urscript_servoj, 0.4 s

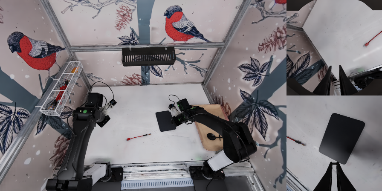R joints 21 92 58 -37 -14 -6, 307 -139 83, 21 36 -91, 51 -83 -21, 12. L joints -2 68 77 -73 -7 40, 259 313 258, 44 11 -89, -58 -73 -37, 19. Camera -101 73 891, 64 0 -77, -2 -100 -1
servoj([0.3709, 1.6112, 1.0184, -0.6384, -0.2442, -0.0985]) # right
rq_move(222) # right
servoj([-0.0435, 1.1831, 1.3493, -1.2794, -0.1174, 0.7029]) # left
rq_move(203) # left

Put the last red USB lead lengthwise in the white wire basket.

servoj([0.3064, 1.4169, 0.9170, -0.5999, -0.4565, -0.5182]) # right
rq_move(255) # right
servoj([-0.1984, 1.1373, 1.1571, -1.1528, 0.0162, 0.6763]) # left
rq_move(201) # left
